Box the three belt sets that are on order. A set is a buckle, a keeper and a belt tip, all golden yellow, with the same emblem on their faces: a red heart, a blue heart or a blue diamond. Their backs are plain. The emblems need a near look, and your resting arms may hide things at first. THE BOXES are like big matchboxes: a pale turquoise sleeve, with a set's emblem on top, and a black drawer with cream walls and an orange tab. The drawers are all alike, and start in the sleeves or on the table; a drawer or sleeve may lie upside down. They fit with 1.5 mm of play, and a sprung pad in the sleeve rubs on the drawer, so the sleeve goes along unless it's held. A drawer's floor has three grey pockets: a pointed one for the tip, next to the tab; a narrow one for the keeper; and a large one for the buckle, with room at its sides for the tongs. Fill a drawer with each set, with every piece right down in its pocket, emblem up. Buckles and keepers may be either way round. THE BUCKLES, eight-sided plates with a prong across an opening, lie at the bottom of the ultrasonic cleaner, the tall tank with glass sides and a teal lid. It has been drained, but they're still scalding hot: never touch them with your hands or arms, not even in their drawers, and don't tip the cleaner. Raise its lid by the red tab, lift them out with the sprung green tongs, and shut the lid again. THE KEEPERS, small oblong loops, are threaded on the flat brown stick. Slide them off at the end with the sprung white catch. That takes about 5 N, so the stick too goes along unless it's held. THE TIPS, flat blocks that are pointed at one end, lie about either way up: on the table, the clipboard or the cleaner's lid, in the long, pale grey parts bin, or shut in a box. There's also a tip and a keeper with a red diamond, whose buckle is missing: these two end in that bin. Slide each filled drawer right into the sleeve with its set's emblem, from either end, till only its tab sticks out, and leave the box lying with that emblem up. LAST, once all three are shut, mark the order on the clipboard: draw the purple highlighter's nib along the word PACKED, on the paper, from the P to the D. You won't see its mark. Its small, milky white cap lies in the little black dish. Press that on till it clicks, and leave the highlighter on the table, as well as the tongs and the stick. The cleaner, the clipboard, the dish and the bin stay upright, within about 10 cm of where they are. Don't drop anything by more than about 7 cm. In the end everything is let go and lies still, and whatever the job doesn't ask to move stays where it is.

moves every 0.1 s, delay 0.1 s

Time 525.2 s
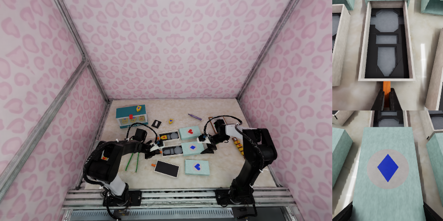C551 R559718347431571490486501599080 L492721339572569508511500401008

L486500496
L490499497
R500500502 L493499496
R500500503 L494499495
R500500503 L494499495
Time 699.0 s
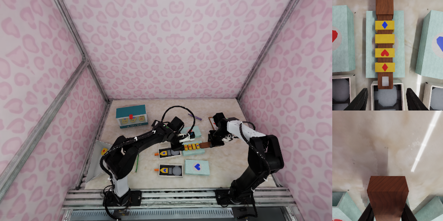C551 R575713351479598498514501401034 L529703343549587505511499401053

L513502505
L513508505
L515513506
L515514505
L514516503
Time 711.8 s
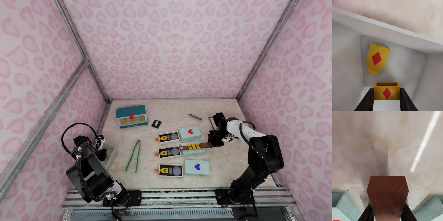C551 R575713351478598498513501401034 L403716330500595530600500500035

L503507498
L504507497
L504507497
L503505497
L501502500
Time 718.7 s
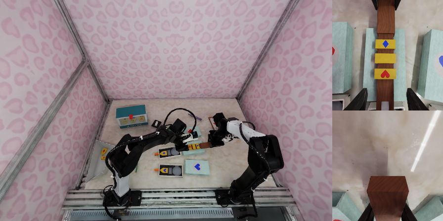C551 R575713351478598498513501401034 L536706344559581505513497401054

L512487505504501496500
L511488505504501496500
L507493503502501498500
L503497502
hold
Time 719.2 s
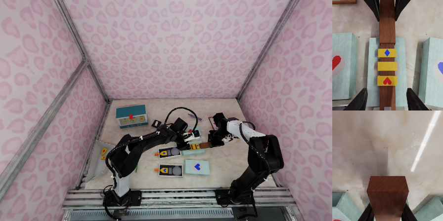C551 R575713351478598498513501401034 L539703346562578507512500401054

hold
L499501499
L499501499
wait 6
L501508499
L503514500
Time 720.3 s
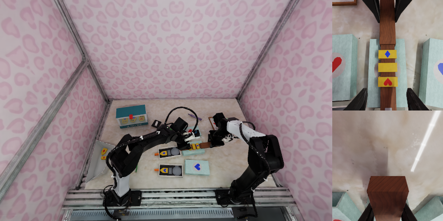C551 R575713351478598498513501401034 L539703346562578507512500401054

L504515500500499500500
L504516500
L504515500
L502516500
L501517500
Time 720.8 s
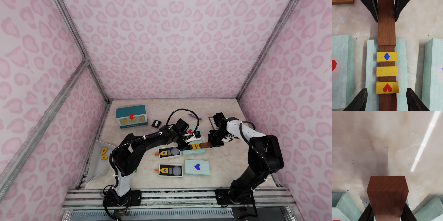C551 R575713351478598498513501401034 L541706346562578506510500401054

L499515500
L499514500
L499514500
L499516500
L498515499
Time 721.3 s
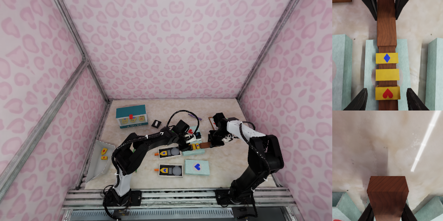C551 R575713351478598498513501401034 L542709346563578506510500401054

L497512499
L497509499
L497508499
L497508499
L497507499
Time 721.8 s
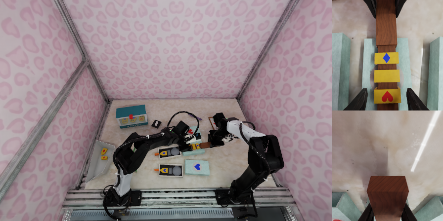C551 R575713351478598498513501401034 L542711346562578506511500401054

L498503501
L499501502
L499501502
hold
hold
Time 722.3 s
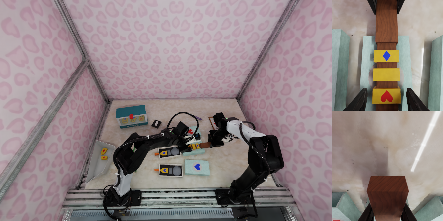C551 R575713351478598498513501401034 L542712346562578507512500401054

hold
hold
L499500500500500500460
L499500500500500500460
L499500500500500500464
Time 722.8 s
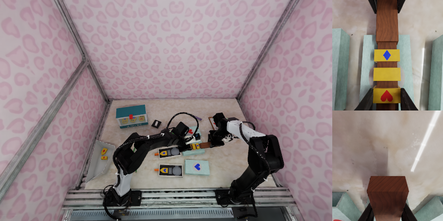C551 R575713351478598498513501401034 L542713346562578508512500401035

L499500500500500500465
L499500500500500500465
L499500500
L485500499
L471500499
L462500495
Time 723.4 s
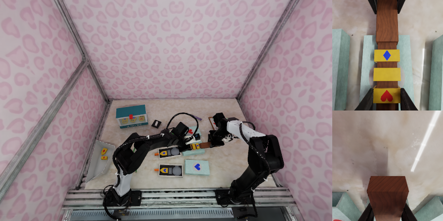C551 R575713351478598498513501401034 L541713346563577508512500401035

L456500495
L460500495
L464500494500500502490
L466500494
L466500494
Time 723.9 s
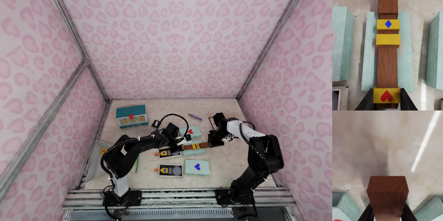C551 R575713351478598498513501401034 L528713344563577509513500401035

L467500494
L467498494
L478495495
L491489497501503498490
L500487497501504497490
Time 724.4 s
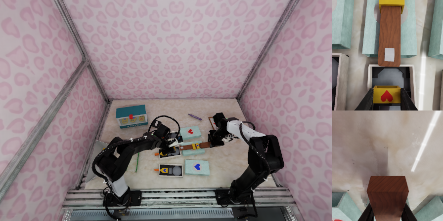C551 R575713351478598498513501401034 L516716343560580509516499401035

L501488497501503497490
L501474498500503497490
L500460499500502497490
L497458514501501497490
L494462531501500497490
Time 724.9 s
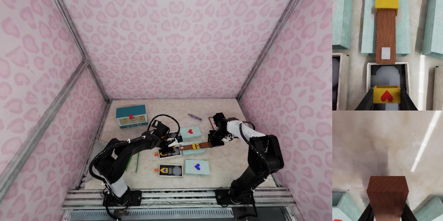C551 R575713351478598498513501401034 L515711342560579508514499401035

L491475532
L490493532498500499490
L490508528496501500490
L491512528496501500490
L495505521
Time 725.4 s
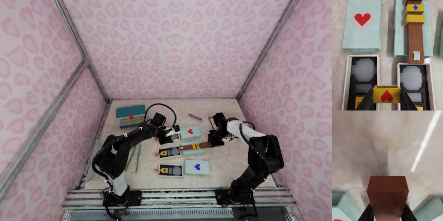C551 R575713351478598498513501401034 L511706356561579511517500402035

L499502517
L501503514500502498490
L500506515
L499507515
L501503515
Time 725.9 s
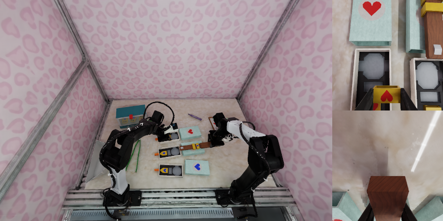C551 R575713351478598498513501401034 L509710362560580510518499402035

L503500515502501497490
L503499514502501497490
L503499514502501497490
L502500515501501497490
L503499514501501497490
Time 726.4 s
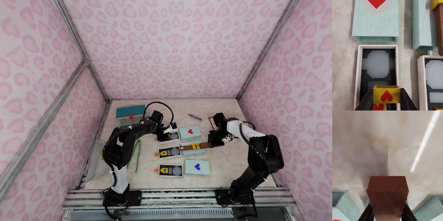C551 R575713351479598497514500401034 L508713364559580510518498402035

L503497511501501497490
L504496508501501497490
L504494507501502497490
L504495507501501497490
L504495507501501497490
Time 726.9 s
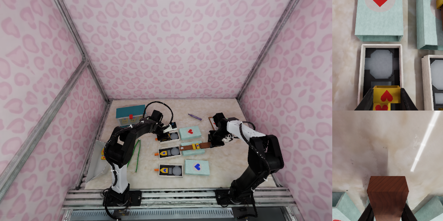C551 R575713351479598497514500401034 L508713366560579510518499402035

L503497505
L502498503
L501499501
hold
hold
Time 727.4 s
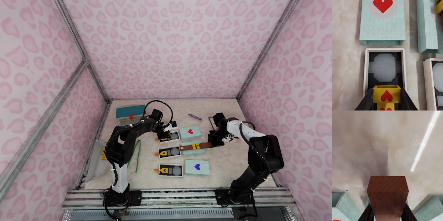C551 R575713351479598497514500401034 L509713367562578510517499402035

hold
L498503501
L497506502
L496509502
L497509501
L498510499
L499511498
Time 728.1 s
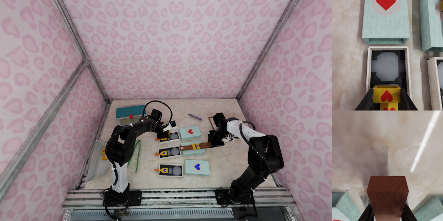C551 R575713351479598497514500401034 L508714369562578511518499402035

L499512497
L498512496
L498510494
L497509493
L497509493
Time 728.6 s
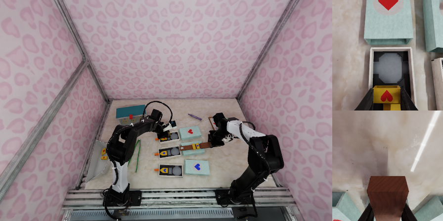C551 R575713351478598498514501401034 L508715370562577512517501402035

L497508493
L497508493
L498507494
L498504496
L499502498
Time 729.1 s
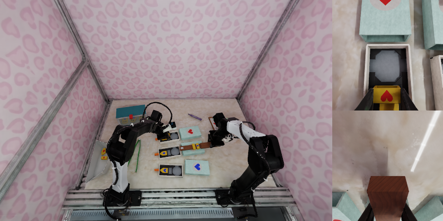C551 R575713351478598498514501401034 L508717368562578510517499402035

hold
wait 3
L500501500
L500502500
L500503500
L500504500
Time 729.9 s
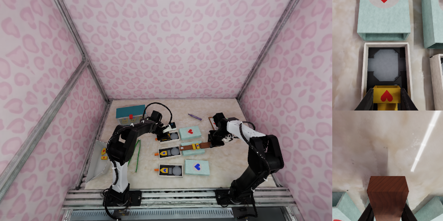C551 R575713351478598498514501401034 L507717368562578510517499402035

L500505500
L500506500
L500505500
L501503501
hold
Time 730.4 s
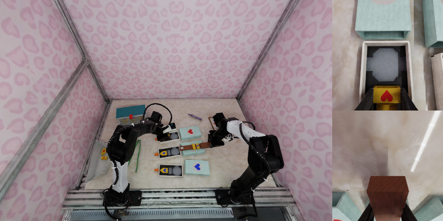C551 R575713351478598498514501401034 L507719368562578510517499402035

hold
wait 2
L500500500500499500514
L500500500500499500505
L500495500
L500491499
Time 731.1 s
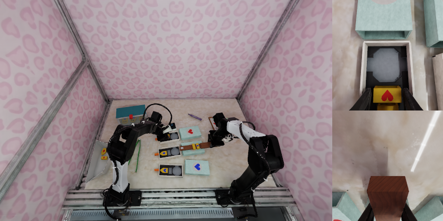C551 R575713351478598498514501401034 L508719368562578510517499402042

L500477499
L500463499
L509449495501500499500
L518438491503501499500
L528445483503501499506
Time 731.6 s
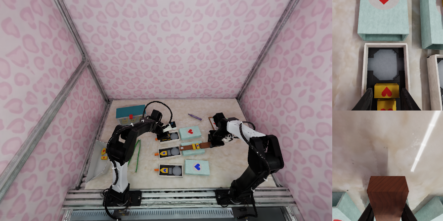C551 R575713351478598498514501401034 L508714368561578509518497402040

L536458477502502500506
L533472476
L532479479500499501505
L532479483502497501505
L532477486504497500500
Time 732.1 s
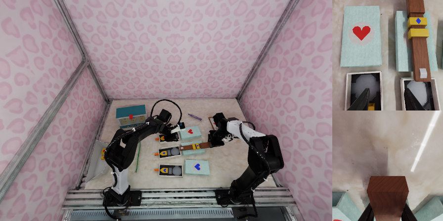C551 R575713351478598498514501401034 L521705358562578504512496401048

L536476487505497499500
L536476490506497498500
L535476493507497498500
L526478498506497498500
L522484501506496498500
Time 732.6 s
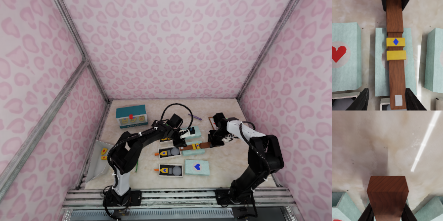C551 R575713351478598498514501401034 L534704349561579502510495401049

L519489502505496498500
L518493502505497499500
L518495500505498499500
L516497501504498500500
L514496503504497499500
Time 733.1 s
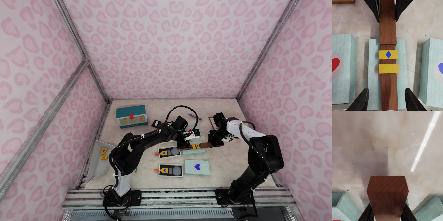C551 R575713351478598498514501401034 L540704346562579503510496401049

L513495504504497499500
L513494504505498499500
L513495503505498499500
L512495504504498499500
L510494505504498499500
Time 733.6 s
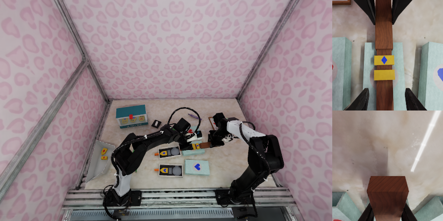C551 R575713351478598498514501401034 L543705345562579504510496401049

L507493506504498499500
L507491507504498499500
L507491507504498499500
L507491507504498499500
L506492505504498499500
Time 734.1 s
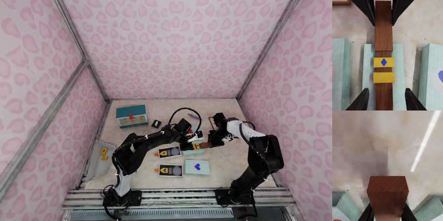C551 R575713351478598498514501401034 L544705345562579505511497401049

L504495504503499500500
L501497502
L500497502
hold
hold
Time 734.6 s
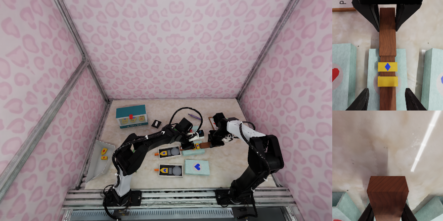C551 R575713351478598498514501401034 L545704346562578508512500401049

hold
L502507499
L504513500
L504514500
L505515500
L504514500
L504513499500499499500
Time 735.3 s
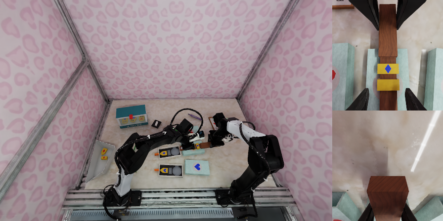C551 R575713351478598498514501401034 L547707347562578508512500401049

L503514499
L501513498
L500516497
L498519496
L498520495
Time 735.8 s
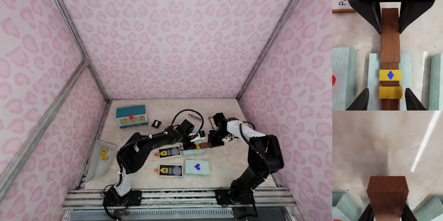C551 R575713351478598498514501401034 L549708348563577509513502401049

L497518495
L497514495
L497512495
L496511495
L496512495
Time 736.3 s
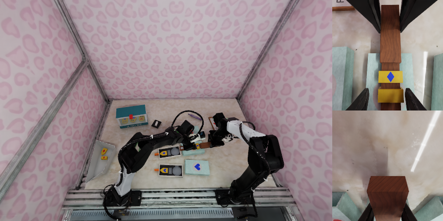C551 R575713351478598498514501401034 L549710348563577509513501401049

L496512495
L496510495
L498506497
L500502499
hold
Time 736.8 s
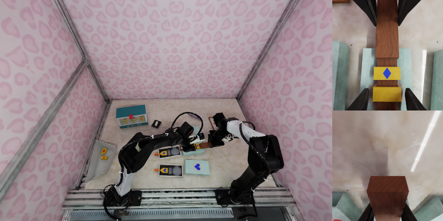C551 R575713351478598498514501401034 L548712346562578508513500401049

hold
L500500500500500500460
L500500500500500500460
L500499500500500500465
L500500500500500500465
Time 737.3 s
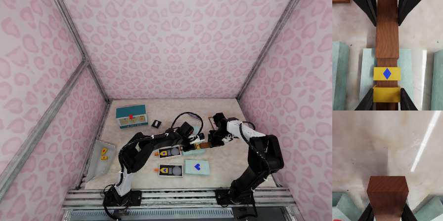C551 R575713351478598498514501401034 L548713347562578508513500401035

L500500500500500500465
L486500500
L472500500
L460500497
L451501494
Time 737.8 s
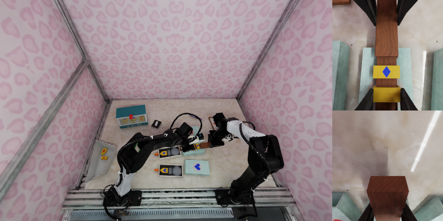C551 R575713351478598498514501401034 L546713346564577509513501401035

L451500494499500503490
L454500493
L458500493
L461500493
L463500493
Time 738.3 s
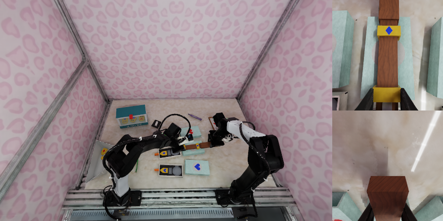C551 R575713351478598498513501401034 L531713345563577510514500401035

L463500493
L463500492
L464499492
L474497493
L487491495
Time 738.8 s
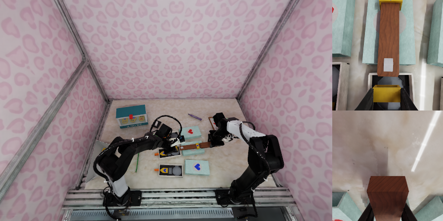C551 R575713351478598498513501401034 L517715343560579509516499401035

L496488495501503498490
L498489495500503498490
L496473496500502498490
L494457496
L478446504501499498490
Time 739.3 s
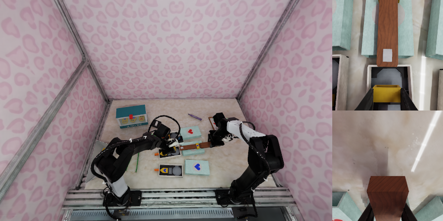C551 R575713351478598498513501401034 L516713342560580508515500401035

L464443513501497498490
L452463512499496499490
L451483506498497500490
L455496499497498500490
L472499495
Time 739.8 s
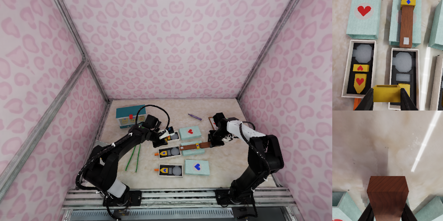C551 R575713351478598498513501401034 L501699349560579516523502403035

L472503493498501499490
L469506493499500499490
L460509495499498498490
L471504495
L478509494500500497490
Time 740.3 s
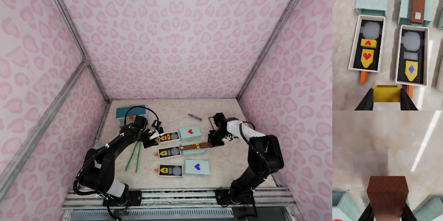C551 R575713351478598498513501401034 L486703350558580518529501404035

L480516493500501497490
L477521493500500497490
L481515498502499497490
L490514500503501497490
L496515500502502497490
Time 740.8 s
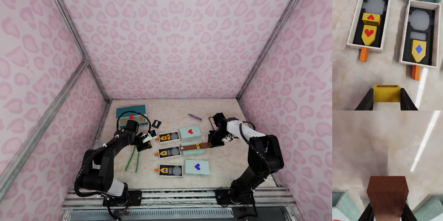C551 R575713351479598497514500401034 L476710348557580520532500405035

L496516500501501497490
L496516500500501497490
L497513499500501497490
L498510499500501497490
L499506499500501497490
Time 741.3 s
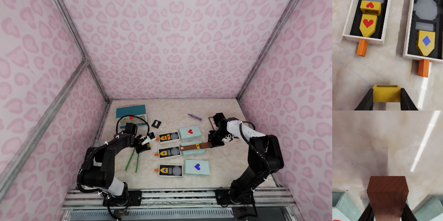C551 R575713351479598497514500401034 L474716348557579521532501405035

L500507498500501497490
L501508498499501497490
L501510497498501497490
L502510497498501497490
L502507497499501497490
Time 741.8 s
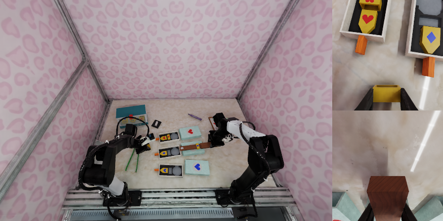C551 R575713351479598497514500401034 L474718348557579521532502405035

L501504497499501497490
L502501497499501497490
L502501497498501497490
L501501497498501497490
L501501496498501497490
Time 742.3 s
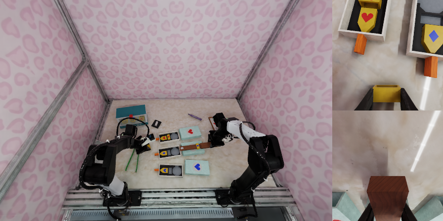C551 R575713351479598497514500401034 L474719348557579522532503405035

L501501497498500497490
L501501497
L501502497
L500501498
L500501499
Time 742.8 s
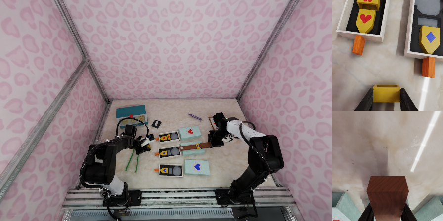C551 R575713351479598498514501401034 L475720348560578521532501405035

hold
hold
L500500499500500500514
L500500499500500500514
L498485498500500500513
L495468498
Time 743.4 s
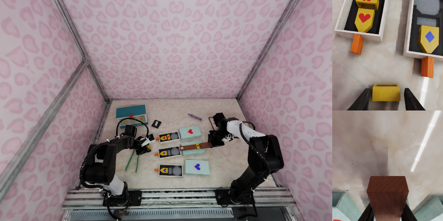C551 R575713351479598498514501401034 L475720347560578520532500405047

L503455498501501500500
L513445502503503500500
L528455500502504499500
L539469496500504499500
L542479495499503499500
